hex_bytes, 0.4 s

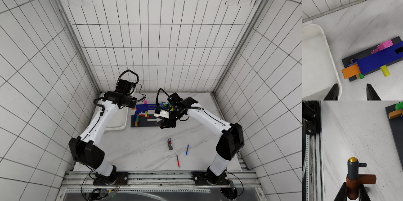R 71 692 377, -60 78 -17, 13 31 94, 14. L -124 614 508, 17 81 57, 95 3 -32, 33. Camera 893, 0 76 65, 100 0 0

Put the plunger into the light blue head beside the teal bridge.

7FD7FB7FF7F780580AFFF8017FB800800800800A4E
